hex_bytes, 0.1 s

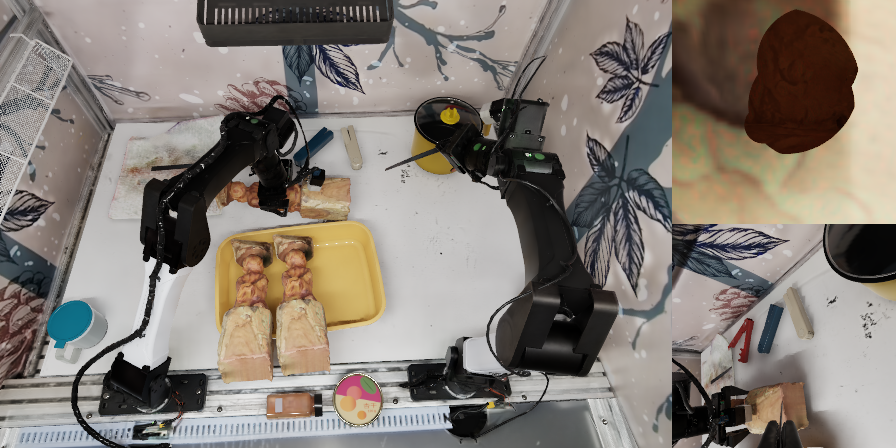R 216 622 540, -44 57 69, 67 72 -16, 1. L -120 825 549, 18 98 0, -3 0 -100, 76. Camera 883, 1 86 50, 100 -1 0

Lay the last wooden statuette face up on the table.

800800800800800800FFF7DA7EE8328018078209EE
